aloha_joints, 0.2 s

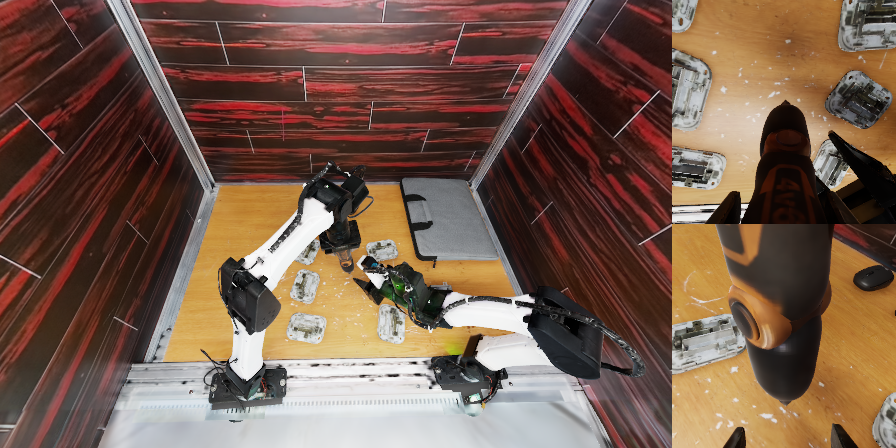R joints 50 77 26 26 8 -6, 253 -24 119, 66 62 -43, 73 -67 15, 46. L joints -43 112 118 -87 4 -48, 285 34 212, 7 -15 -99, 9 -98 15, 43. Camera -109 90 862, 60 -5 -80, -7 -100 1
[-0.743, 1.947, 2.062, -1.514, 0.075, -0.839, 0.48, 0.881, 1.341, 0.459, 0.456, 0.131, -0.104, 0.51]

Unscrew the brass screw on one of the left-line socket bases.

[-0.747, 1.955, 2.084, -1.541, 0.027, -0.819, 0.00, 0.873, 1.349, 0.455, 0.411, 0.096, -0.096, 0.51]
